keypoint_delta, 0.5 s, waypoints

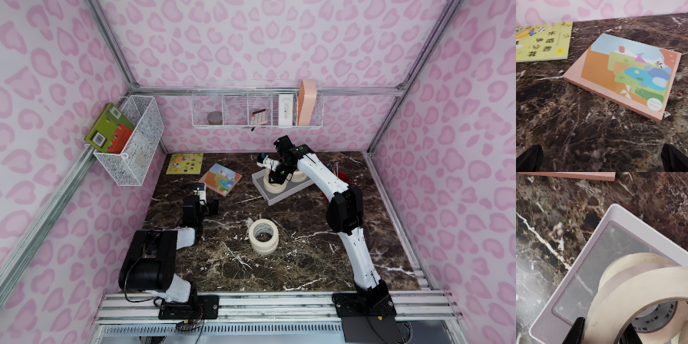R 60 772 581, -40 90 19, 46 1 89, 26. L -236 805 501, 0 46 89, 100 6 -3, 92. Camera 879, 0 78 63, 100 1 0

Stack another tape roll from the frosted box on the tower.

R468421376498497511494496503 L500500500
